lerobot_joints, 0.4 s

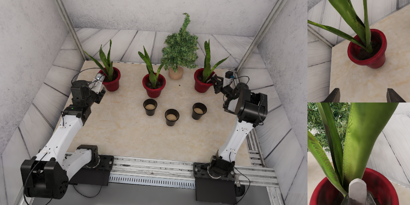R joints -18 125 57 68 -54 0, 508 -328 151, 81 58 1, 58 -81 0, 18. L joints 1 53 35 -8 -1 30, 327 315 227, 91 3 -42, -18 -87 -46, 54. Camera -174 -5 881, 55 3 -84, 7 -100 1
{"right_j1.pos": -17.7, "right_j2.pos": 124.5, "right_j3.pos": 56.9, "right_j4.pos": 67.9, "right_j5.pos": -54.0, "right_j6.pos": 0.3, "right_grip.pos": 19, "left_j1.pos": 0.7, "left_j2.pos": 52.7, "left_j3.pos": 35.4, "left_j4.pos": -8.3, "left_j5.pos": -1.3, "left_j6.pos": 29.7, "left_grip.pos": 57}

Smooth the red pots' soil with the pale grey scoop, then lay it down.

{"right_j1.pos": -18.2, "right_j2.pos": 124.7, "right_j3.pos": 59.7, "right_j4.pos": 63.6, "right_j5.pos": -56.9, "right_j6.pos": 0.6, "right_grip.pos": 4, "left_j1.pos": 0.7, "left_j2.pos": 52.7, "left_j3.pos": 35.4, "left_j4.pos": -8.3, "left_j5.pos": -1.3, "left_j6.pos": 29.7, "left_grip.pos": 57}
